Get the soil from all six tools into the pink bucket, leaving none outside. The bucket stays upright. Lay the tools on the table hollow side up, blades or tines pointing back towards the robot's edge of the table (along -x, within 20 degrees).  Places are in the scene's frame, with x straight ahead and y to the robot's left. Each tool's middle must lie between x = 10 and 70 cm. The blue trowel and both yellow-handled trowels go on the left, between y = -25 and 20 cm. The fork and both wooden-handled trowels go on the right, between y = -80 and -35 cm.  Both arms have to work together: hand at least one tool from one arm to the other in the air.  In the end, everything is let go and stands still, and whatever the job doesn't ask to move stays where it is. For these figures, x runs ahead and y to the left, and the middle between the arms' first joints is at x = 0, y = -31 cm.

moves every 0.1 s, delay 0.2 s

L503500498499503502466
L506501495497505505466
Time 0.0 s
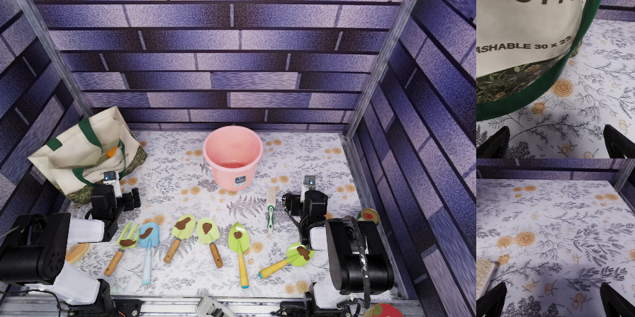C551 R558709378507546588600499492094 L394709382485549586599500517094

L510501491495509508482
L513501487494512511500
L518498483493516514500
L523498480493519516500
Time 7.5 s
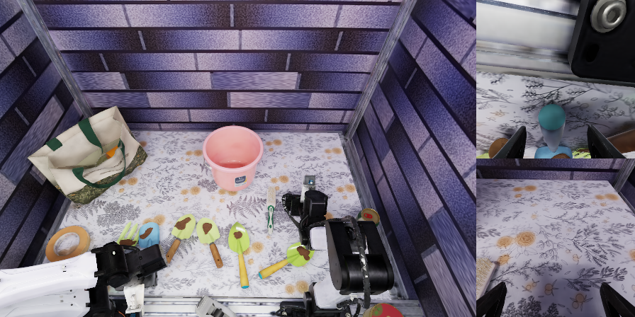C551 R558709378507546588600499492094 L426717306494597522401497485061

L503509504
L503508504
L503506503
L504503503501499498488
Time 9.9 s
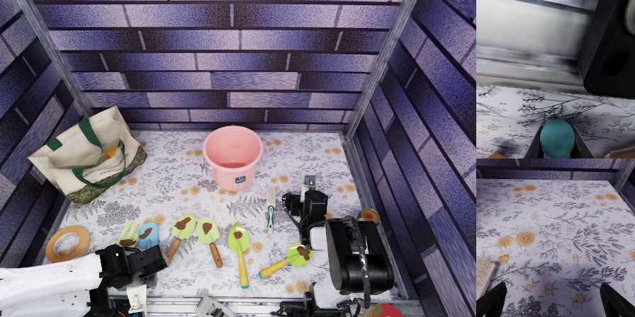C551 R558709378507546588600499492094 L426721307495597522401498484024

L502499501
L502499501
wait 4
L497494498499500502490
L494487497499500503490
L496476498499500503490
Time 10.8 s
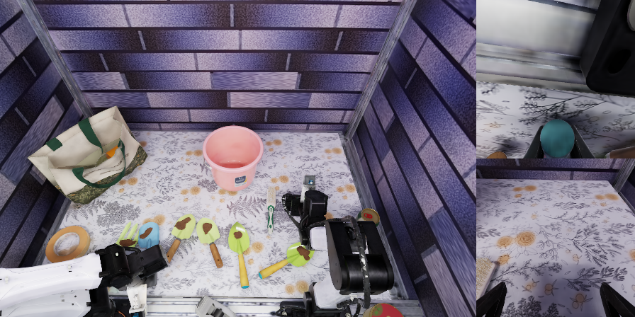C551 R558709378507546588600499492094 L427721307495597523401499484024

L498470499499500503490
L508465505499500502490
L516464510499500502490
L528465518
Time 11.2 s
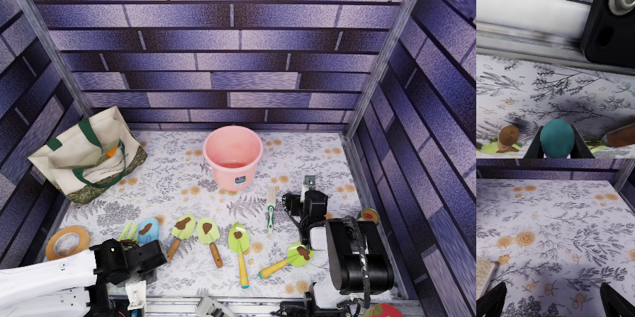C551 R558709378507546588600499492094 L429713308496597523401500484024

L536466524499500502480
L536474526499500502484
L532480524499501501484
L528485521499501502484
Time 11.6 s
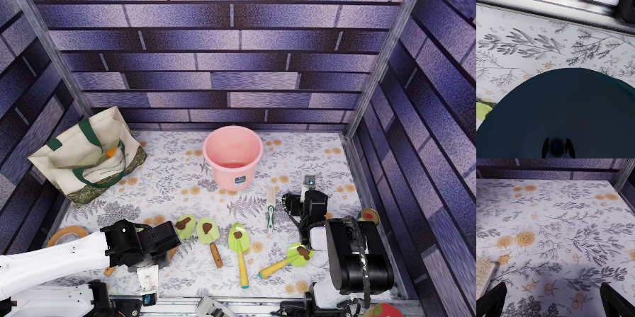C551 R558709378507546588600499492094 L440700315497597524401501483017

L518492514499501503490
L520493516499501503490
L521493518498500503490
L526492522498500503490
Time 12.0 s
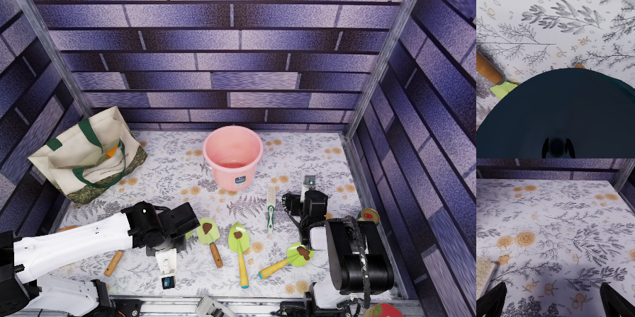C551 R558709378507546588600499492094 L451694323497597524402501483017

L527490523498499504490
L524488521497499506490
L516478515497498506490
L507470508497498506490
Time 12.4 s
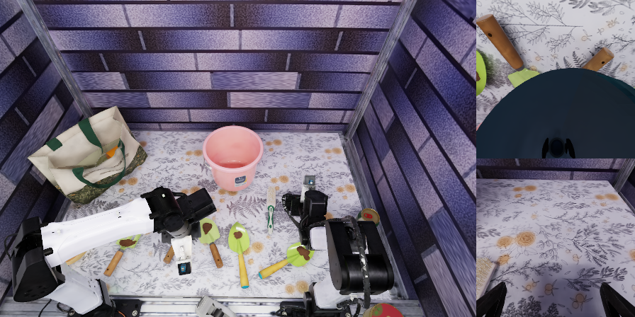C551 R558709378507546588600499492094 L462690332496597524402500481017

L505463510501497504490
L508460515504496503490
L515471520505496503490
L519483523506495503490
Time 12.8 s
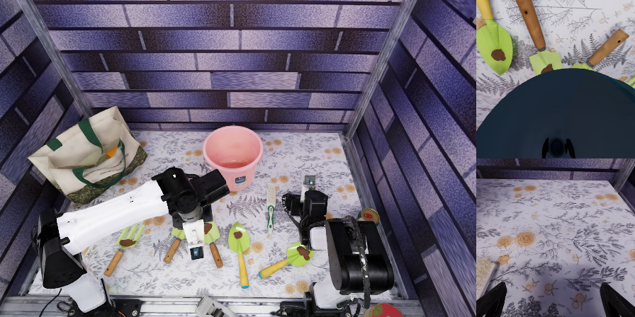C551 R558709378507546588600499492094 L469678337497597526402502481017

L517494520504496503490
L521498520505498502490
L526498521505500499490
L525499519505500499490
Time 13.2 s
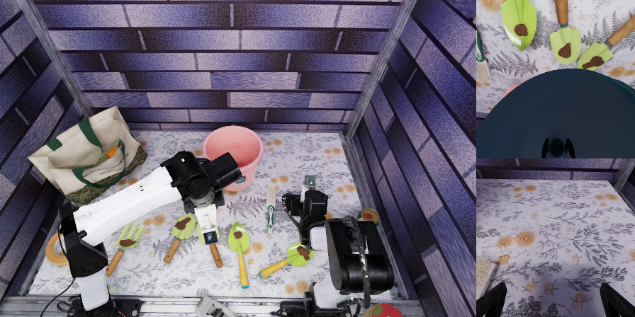C551 R558709378507546588600499492094 L477670344498595533403506478017

L529501520504502496490
L532503521503503494490
L532502520503504493490
L536502523501503489490
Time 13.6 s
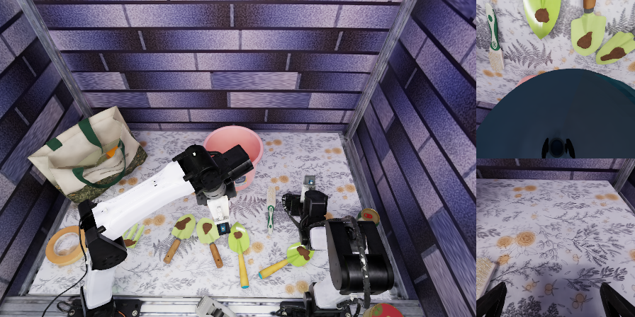C551 R558709378507546588600499492094 L485668350502593537403511479017

L539501525500503484490
L535502521499503485490
L533501521497503482490
L534498521495503478490
